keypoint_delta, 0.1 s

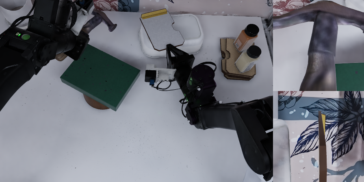R 133 677 496, -35 5 94, -2 -100 4, 5. L -135 586 465, 20 71 68, 85 22 -48, 31. Camera 833, 4 89 45, 100 -4 0

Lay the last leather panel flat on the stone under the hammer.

R493474477461490481461500480 L500500500474493514525507485
